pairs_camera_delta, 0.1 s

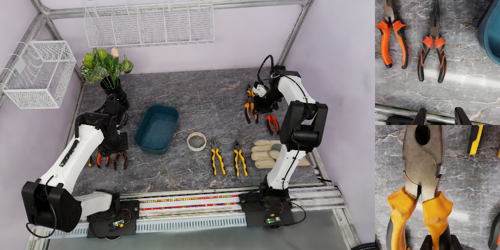R 316 -58 975, -23 44 87, 96 -2 26, 16. L -274 98 839, -9 42 90, 98 -13 16, 25. Camera 898, -1 -53 -85

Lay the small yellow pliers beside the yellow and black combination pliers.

R: position x=+6 y=+41 z=+45 rotation rx=-2.8 ry=-3.5 rz=-2.1 grip=-16 | L: rotation rx=-0.1 ry=+0.0 rz=+0.0 grip=-1
